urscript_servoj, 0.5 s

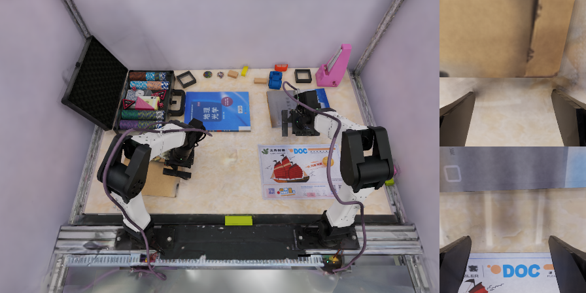R joints 8 104 65 -22 4 7, 401 -259 37, 48 0 -87, 1 -100 0, 88. L joints -29 103 64 -57 -17 -117, 267 183 16, 3 30 -95, 100 -7 1, 88. Camera -158 27 953, 48 2 -88, 0 -100 -2
servoj([0.1446, 1.8070, 1.1375, -0.3762, 0.0703, 0.1170]) # right
rq_move(0) # right
servoj([-0.5062, 1.7958, 1.1098, -0.9974, -0.2971, -2.0357]) # left
rq_move(1) # left

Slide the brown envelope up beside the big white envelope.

servoj([0.1017, 1.7958, 1.1011, -0.3526, 0.0453, 0.0754]) # right
servoj([-0.5085, 1.6808, 1.0666, -1.0024, -0.2792, -2.0361]) # left
rq_move(0) # left
